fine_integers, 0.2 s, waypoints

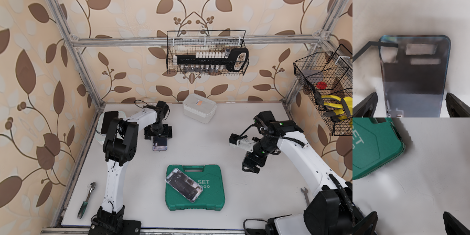R 247 -218 159, 10 22 -97, 90 -44 0, 91. L 444 184 14, 16 2 -99, 12 -99 0, 90. Camera -176 18 893, 66 7 -75, 7 -100 -4
24715,-21843,15920,-25419,-15864,-3089,9107,44383,18424,1395,-31133,-1802,-2586,9029

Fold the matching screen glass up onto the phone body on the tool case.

24706,-21866,15917,-25393,-15885,-3097,9155,44388,18424,1396,-31134,-1785,-2589,8767
